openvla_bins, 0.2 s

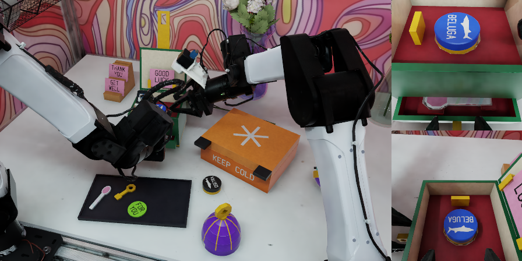R -47 -70 811, -89 24 38, 15 -64 76, 44. L -107 23 790, 11 -10 99, 99 7 -10, 29. Camera 566, 0 -77 -64

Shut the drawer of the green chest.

128 128 128 128 128 128 124 128 126 130 129 128 128 82
